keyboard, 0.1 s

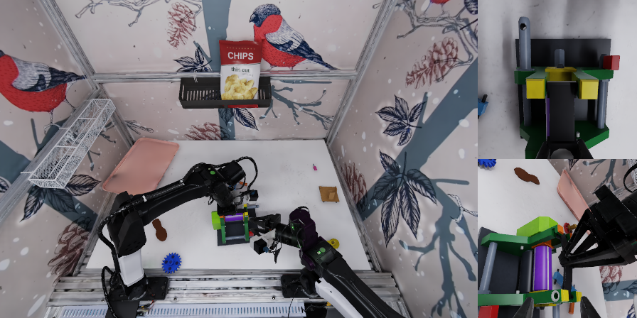R 45 711 293, -85 34 41, -2 -79 61, 32. L -31 738 363, 26 97 2, 10 0 -100, 21. Camera 881, -1 77 64, 100 1 0

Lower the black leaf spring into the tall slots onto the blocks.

R> x1 L> f2 x21
